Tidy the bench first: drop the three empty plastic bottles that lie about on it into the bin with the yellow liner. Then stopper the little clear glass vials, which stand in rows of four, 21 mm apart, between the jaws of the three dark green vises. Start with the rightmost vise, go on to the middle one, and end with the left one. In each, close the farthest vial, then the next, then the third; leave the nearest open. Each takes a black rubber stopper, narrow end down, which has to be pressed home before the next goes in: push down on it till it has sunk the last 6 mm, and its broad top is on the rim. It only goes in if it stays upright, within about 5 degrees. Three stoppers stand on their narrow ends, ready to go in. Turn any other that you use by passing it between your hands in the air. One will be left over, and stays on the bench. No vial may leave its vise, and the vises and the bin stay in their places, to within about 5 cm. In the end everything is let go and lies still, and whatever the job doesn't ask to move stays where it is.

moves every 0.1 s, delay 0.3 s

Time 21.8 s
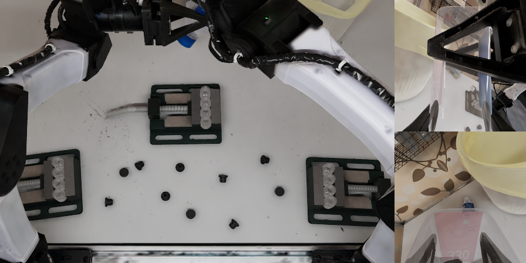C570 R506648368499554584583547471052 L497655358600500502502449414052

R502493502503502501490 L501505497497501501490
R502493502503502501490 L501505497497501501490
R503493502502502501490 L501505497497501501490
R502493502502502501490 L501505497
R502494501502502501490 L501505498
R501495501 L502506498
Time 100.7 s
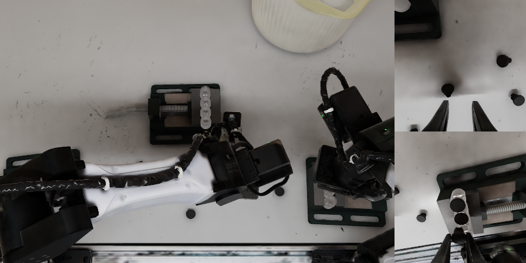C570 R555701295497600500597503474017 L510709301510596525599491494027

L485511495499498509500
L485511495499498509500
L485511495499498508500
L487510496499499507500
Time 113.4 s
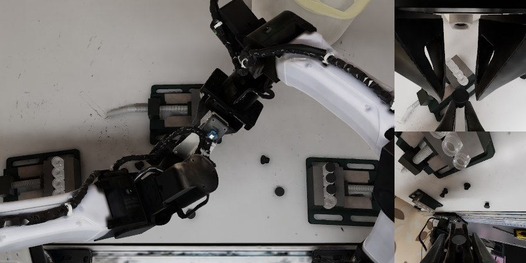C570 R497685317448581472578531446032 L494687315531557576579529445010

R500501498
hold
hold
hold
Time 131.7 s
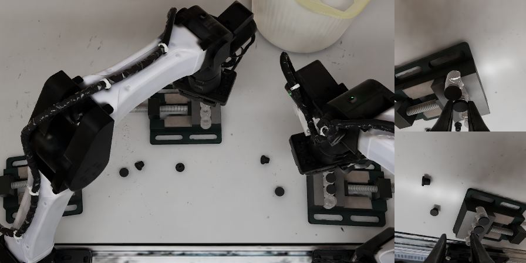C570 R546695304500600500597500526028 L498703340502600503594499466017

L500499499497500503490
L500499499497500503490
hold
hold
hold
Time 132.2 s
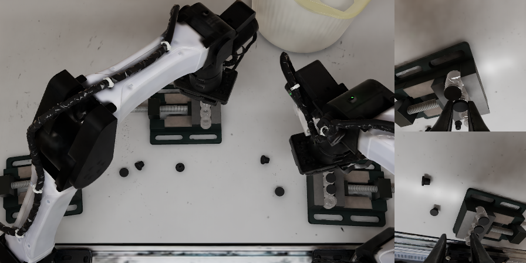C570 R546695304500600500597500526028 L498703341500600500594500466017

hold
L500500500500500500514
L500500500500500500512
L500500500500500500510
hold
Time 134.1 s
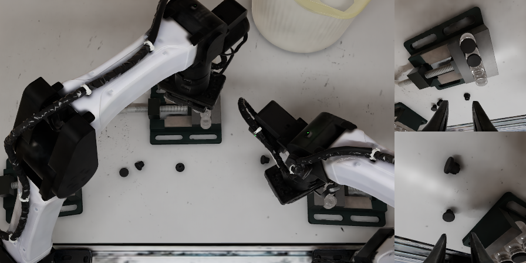C570 R536710295504600497587498550028 L488692331496600496592502462028

R499503499 L470497478504504497500
R500503498 L470497477504505497500
R500503498 L470497477504505497500
L470497477504505497500
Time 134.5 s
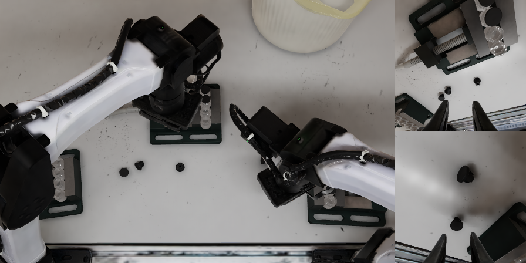C570 R535710296501600500586499550028 L477692321496600497590502457028

L472498478504505498500
L474499480504504498500
L478500484503504498500
L485500491503502499500
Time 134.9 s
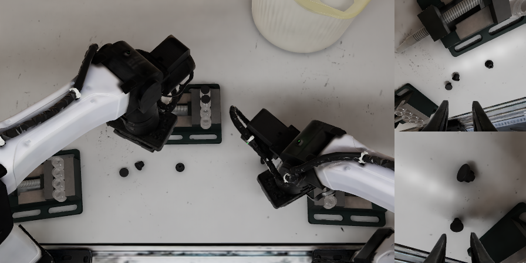C570 R534711295501600500586499550028 L468692314498600498589501454028

L487500493503502499500
L488501493503502499500
L486501491
L487500492
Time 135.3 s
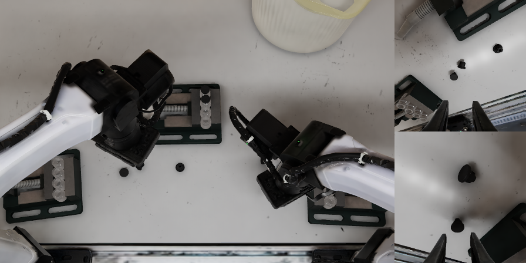C570 R534711295501600500586499550028 L464691310499600499587500452028

L489500493
L489501494
L488501494
L489501494
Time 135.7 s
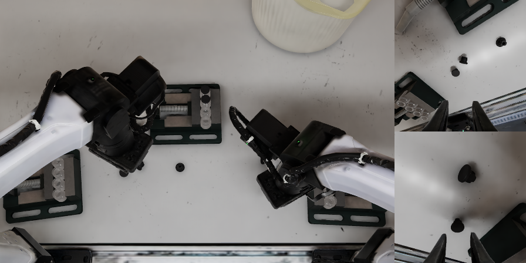C570 R534711295501600500586499550028 L461692307499600499587500450028

L491500496
L494500497
L494501498
L494501498
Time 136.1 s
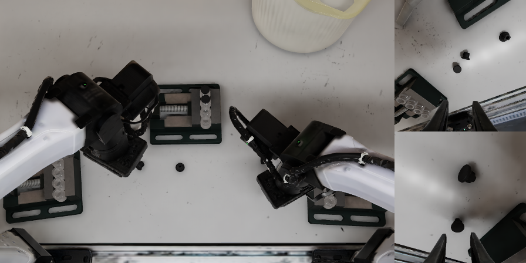C570 R534711295501600500586499550028 L459692305499600499587500450028

L495501498
L495501499
L496500499
L497500501
hold
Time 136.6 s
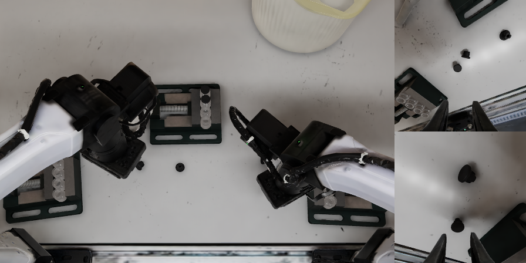C570 R534711295501600500586499550028 L458692305500600500587500450028

hold
hold
hold
hold
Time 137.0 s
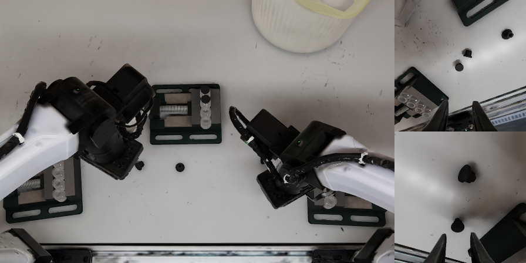C570 R534711295501600500586499550028 L458692305500600501587501450028

R500503500
R500506500
R500509500
R498509501
R497510502
R496511503
R497509503
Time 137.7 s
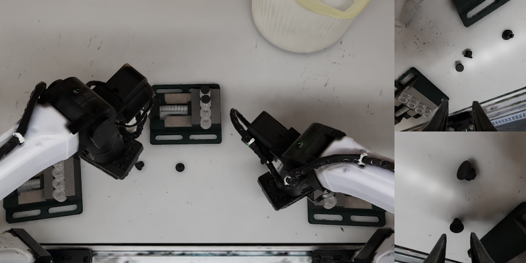C570 R535713295501600499586499550028 L458692305500600501587501450028

R497507502
R497504502
R498504502
R499504502
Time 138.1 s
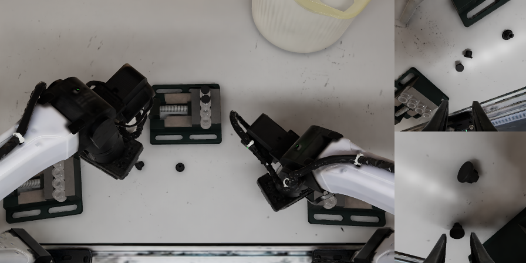C570 R535714295501600500586499551028 L458692305500600501587501450028

R499504501
R499503501
hold
hold
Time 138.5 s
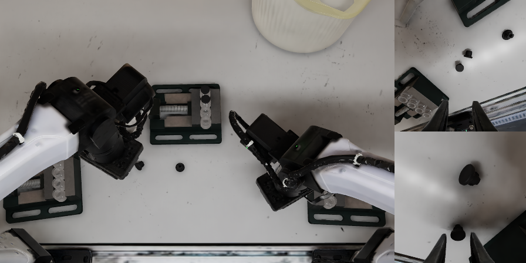C570 R534715295501600500586499551028 L458692305500600501587501450028

hold
hold
R500500500500500500472
R500500500500500500472
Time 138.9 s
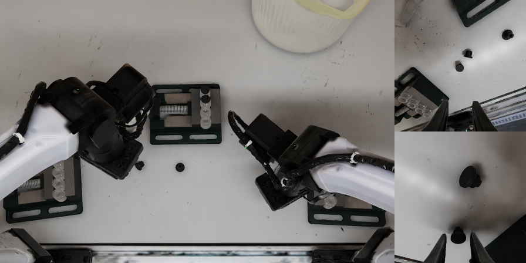C570 R534715295501600500586499551028 L458692305500600501587501450028

R500500500500500500484
R500500500500500500484
R500500500500500500484
R500485500 L500510500
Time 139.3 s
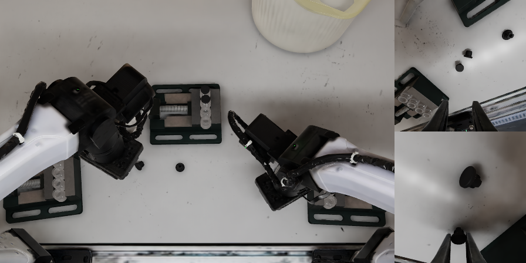C570 R534715295501600500586499551017 L458692305500600501587501450028

R500470500 L500519500
R499462501 L501523500
R491461510501501501490 L503528503
R486467516 L505532506501501499500
R481476522498502499490 L504538506
R477484526498503499490 L505539506
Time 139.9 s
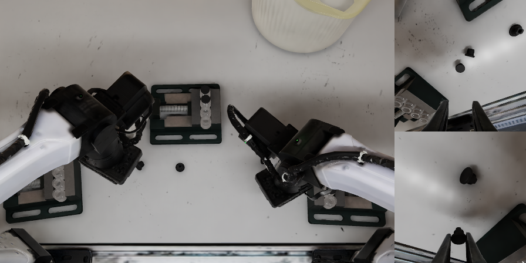C570 R533707297500600501586500550017 L457698304499600500587501450028

R476489527498503499490 L506526507
R476490529499504499490 L507514508503500498500
R475489530499504500490 L507504508503500497500
R474489531499504500490 L505502506
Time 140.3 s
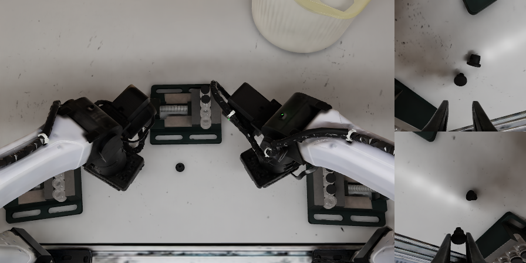C570 R524702305500600500587500550017 L456709303497600498587502450028

R474489531499504500490 L503502503
R475490530499504500490 L502502501
R476491529499503500490 L501502500
R477492529498503499490 L501502500
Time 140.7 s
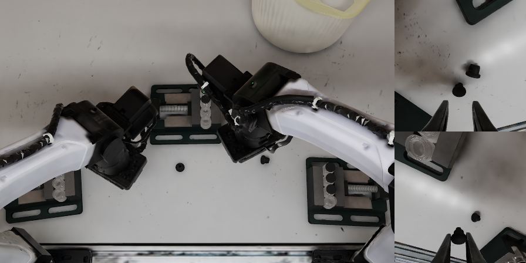C570 R514700316500600500588500547017 L457710305500600501587501450028

R486493520498503499490
R488495517498503499490
R491495514498503499490
R489494516498503500490
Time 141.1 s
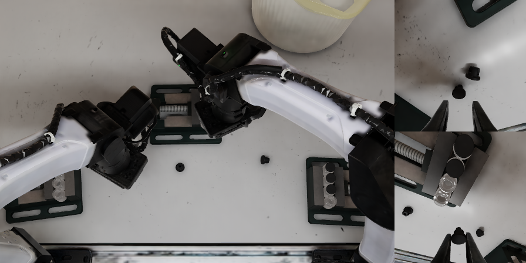C570 R505699326499600501589500545017 L458710305500600501587501450028

R491496514
R495499510
R497501507
R497503507
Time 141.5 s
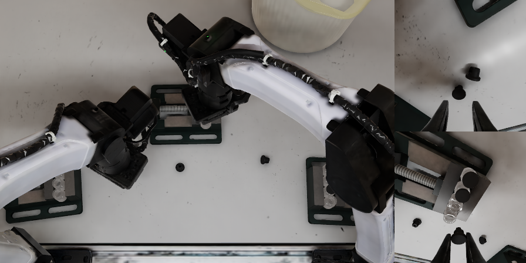C570 R501698330500600501590500544017 L458710305499600501587501450028

R497503507
R496502507499502500490
R496501508
R496501508
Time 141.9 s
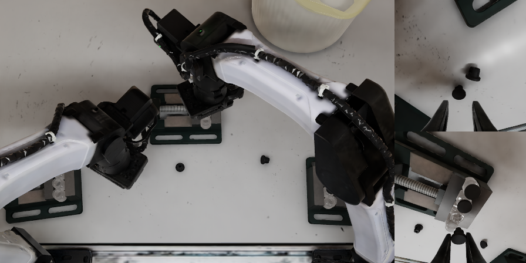C570 R500700332501600499590499543017 L458710305499600501587501450028

R498500506
R500499504
R501497503
R501497503
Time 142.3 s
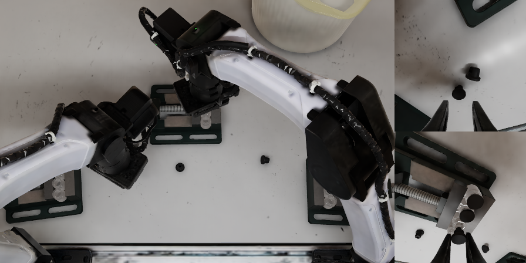C570 R498702333501600499590499543017 L458710305499600501587501450028

R501497503
R501496503
R501497502
hold
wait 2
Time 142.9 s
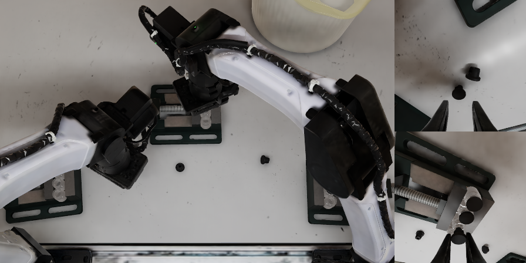C570 R498701334501600500591500542017 L458710305499600501587501450028

hold
hold
hold
R499500501 L499506501
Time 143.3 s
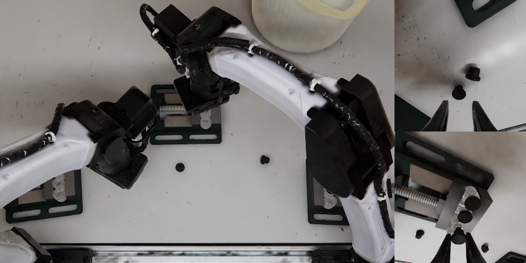C570 R498701334501600499591500542017 L458710305499600501587501450028

R498500502 L499511501
R499505501 L499514501
R501511499498500499490 L498513501
R502511498 L499508503
R502511498 L500504503
R502520499500500499490 L500503502
R501530499501500501490 L499502501
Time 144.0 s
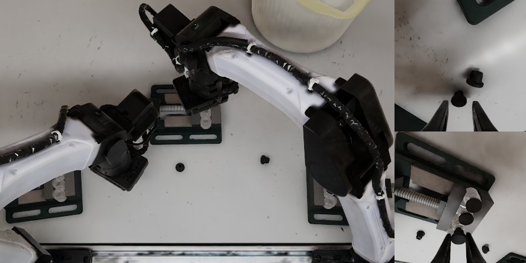C570 R498702334501600498591500542017 L457714305499600500586501449028

R501540499 L499502500
R501548499 L499502500
R501547500 L499502500
R501547499 L499502500
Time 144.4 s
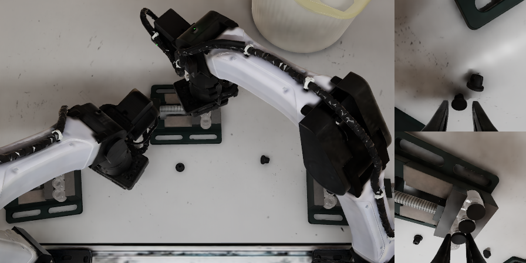C570 R498704334500600499591501542017 L458714306500600501586501450028

R501547499498500497490
R501537499498500497490
R501529499497500497490
R501524499497500497490
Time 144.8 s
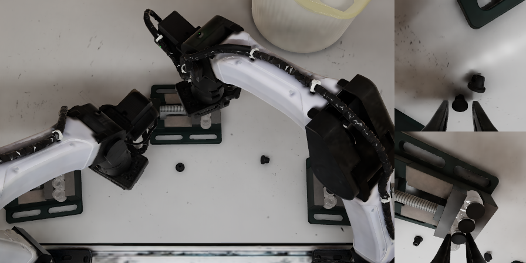C570 R498704334498600501591502542017 L457714306499600501586501450028

R501523499497500497490
R501519499498500497490
R501515499498500497490
R501513499498500497490
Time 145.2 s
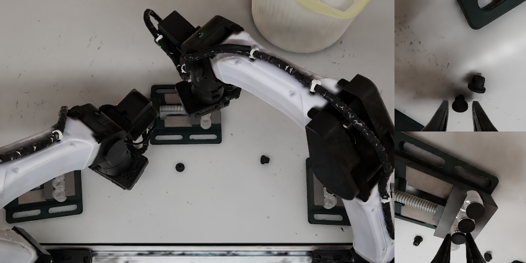C570 R498704334498600501591501542017 L457714306500600501586501450028

R501510499498500497490
R501507499
R501504499
R501501499
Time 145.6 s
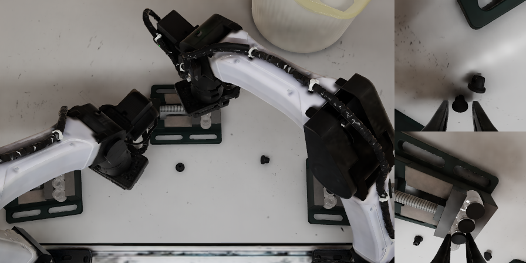C570 R498704334499600500591501541017 L457715306500600501586501450028

hold
R501502499
hold
hold
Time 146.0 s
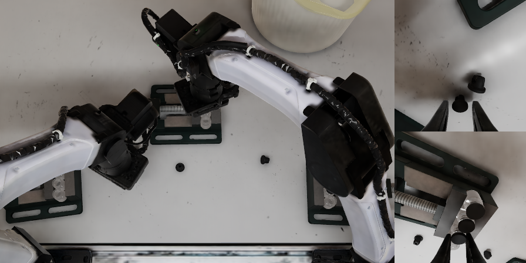C570 R498704334500600499591501541017 L457715306500600501586501450028

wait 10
R501501500500500500514 L500500500500500501472
R501501500500500500512 L500500500500500501472
R501501499500500500510 L500500500500500500484
L500499500500501500484
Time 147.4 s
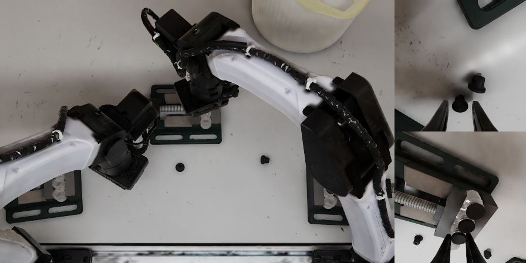C570 R498704334500600498591501541018 L457715306499600501586501450017

R500497500 L500499499500501500484
R500497501
R500473501 L500480500
R500450500 L500461500
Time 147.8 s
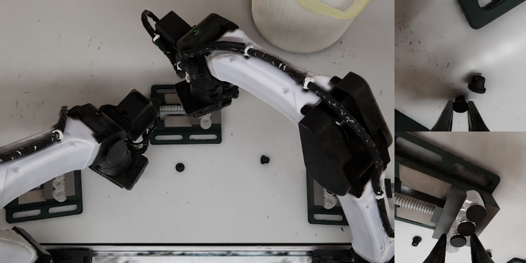C570 R498706334501600498591500541028 L457715306499600501586501450017

R497448500501492502500 L490454502
R496458497501484503500 L480454504
R498479490500477502500 L465468501
R497487488500474503500 L459478499498503501490
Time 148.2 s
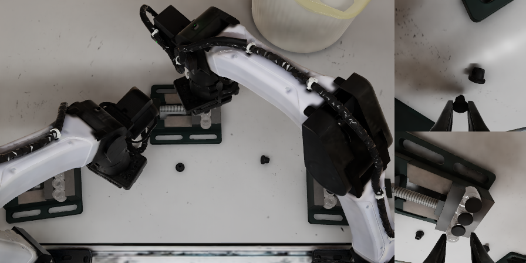C570 R497697336499600499591501542028 L457708306499600501586501450017

R491488489501472505500 L458483500498504501490
R487488489502470507500 L459485501499506501490
R483486490503469509500 L459487501500507500490
R482486490503469510500 L459489501501507500490
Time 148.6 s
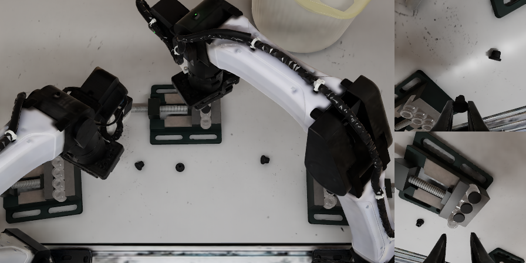C570 R498696334501600497581501559028 L445701308499600500588501453017

R482486491504470510500 L464499501501507500490
R482486491504470510500 L470509500501508500490
R482487491503470510500 L483510498501508500490
R481487491503469511500 L492505501502507500490
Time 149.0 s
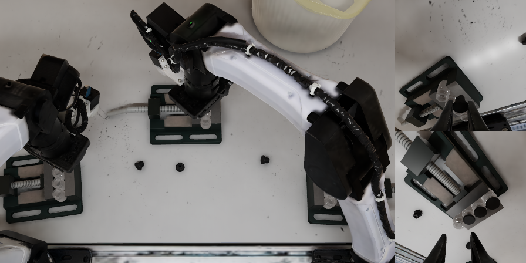C570 R495697331499600496562504578028 L431698309499600499588501453017

R481487491503469511500 L499499505504505500490
R481488490503469511500 L500498505504503500490
R481487490503469511500 L500497504503502500490
R481487490503469511500 L500498504503502500490
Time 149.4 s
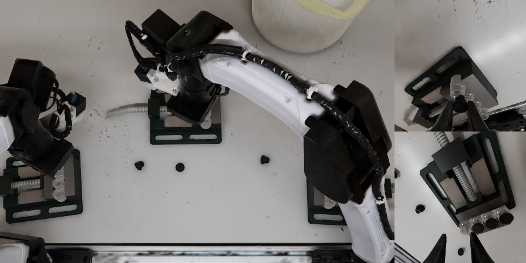C570 R492699329496600495539506592028 L427701308498600497586500449017

R481486490502469511500 L500498503
R481487490502469511500 L500498502
R481488489502469510500
R480490489502469510500
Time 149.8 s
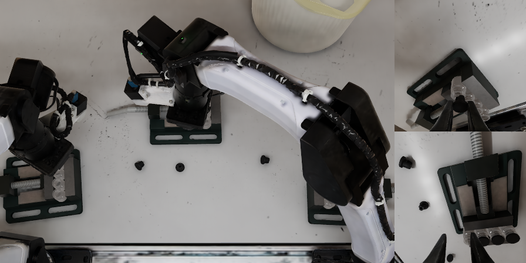C570 R489700327492599494513507599028 L427701308499600499585500447017

R480491488502469510500
R480493489501469510500
R481494489501469509500
R481496489500469509500
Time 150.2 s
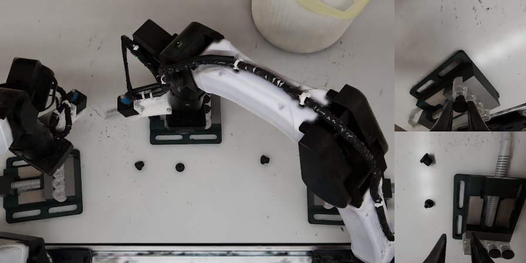C570 R485699324489599492485506599028 L427700309498600500585501447017

R480498490500470509500
R481500490500472508500
R484500491500477507500
R484498491499480506500
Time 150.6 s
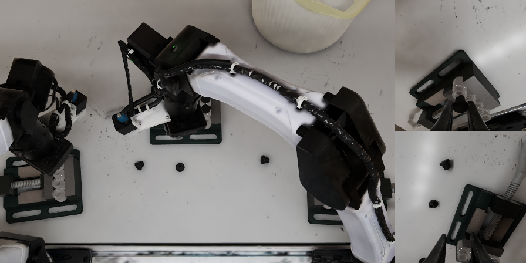C570 R482699322486598490459504591028 L427700309498600500585501447017

R483497492499483506500
R483498491499483506500
R486499490499485505500
R489498491498489504500
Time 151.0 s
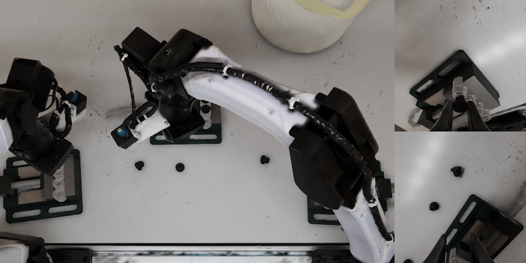C570 R479700321485598488443501582028 L427700309498600500585501447017

R490497493498493504500
R492496495498495504500
R493496495498496503500
R493496495498497503500
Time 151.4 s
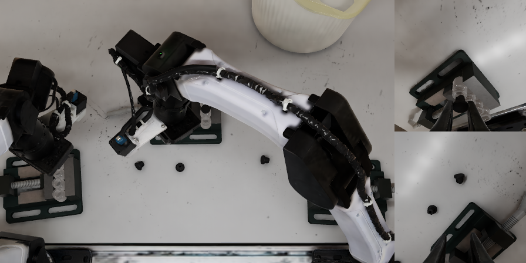C570 R478701319485598487435500576028 L427700309498600500585501447017

R493496495498497503500
R494497495498498502500
R496498496
R498500497
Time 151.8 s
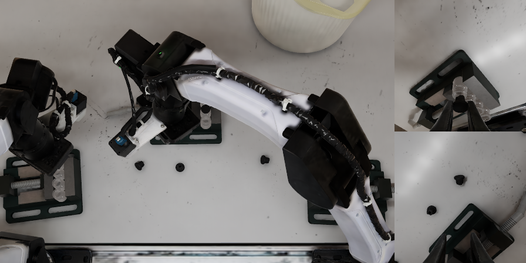C570 R477701319484598486433500575028 L427700309498600500585501447017

hold
hold
hold
hold
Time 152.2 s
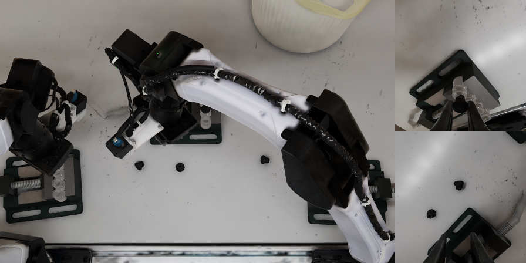C570 R475700318483597484432500574028 L427700309498600500585501447017

hold
L499500501
L499500502501499500490
L499500502
L499500502
L499503501498499500490
L499507499496499501490
L499507499496499501490
L499505500497499500490
L499504500500500500490
L499505500502500499490
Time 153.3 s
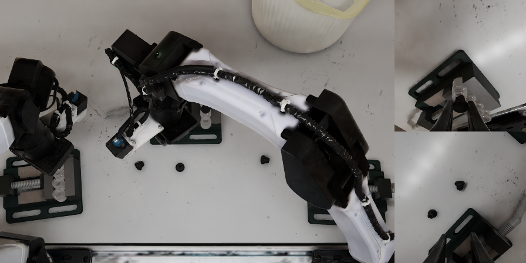C570 R476700318483597484432500574028 L427702309498600498585501447017

L500512500
L500516500
L500518500
L500517500
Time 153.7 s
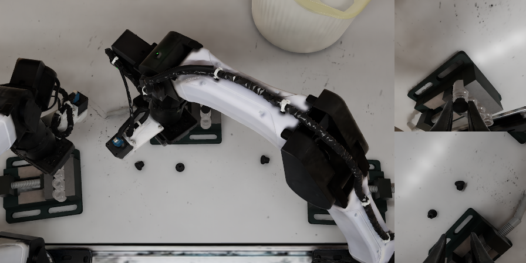C570 R476700318483597484432500574028 L426703309498600499585501447017

L500517500
L500517500
L500509500
L500501500
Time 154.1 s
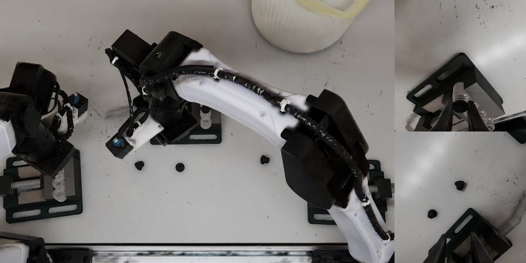C570 R476700318483597484432500574028 L427704309498600501585502447017

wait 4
L500501500499500500514
L500501500499500500512
L500501500499500500510
L501502498
L501501498
L501501498
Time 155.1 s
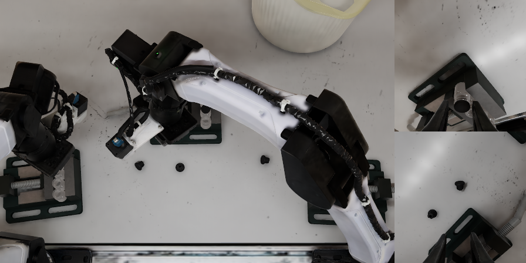C570 R476700318483597484432500574028 L426704309497600501585503447028

R497505498500499500500 L501486498
R493511495 L501471499
R489515492500498500500 L501457500
R491513493 L500462503
R489517492500497500500 L500470501500492497500
R487521491500496501500 L500478499497484495500
